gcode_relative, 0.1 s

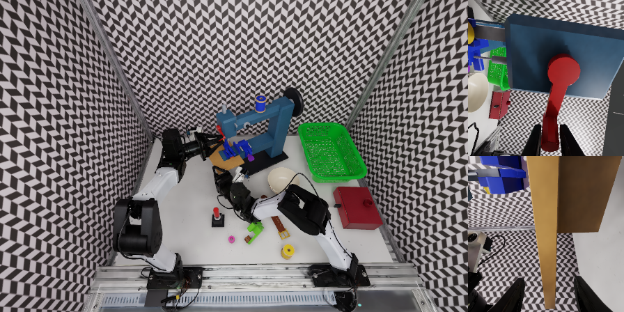R 379 160 153, 83 56 1, 0 1 -100, 56. L 417 130 320, 43 -90 -2, 13 4 99, 18. Camera -120 72 884, 63 1 -78, -1 -100 -2

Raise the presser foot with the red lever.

T1 G91 G1 X0.0 Y0.0 Z0.0 A0.0 B0.0 C0.0 S55.4
T2 G91 G1 X0.1 Y-0.7 Z-2.1 A0.1 B0.3 C-0.1 S16.9
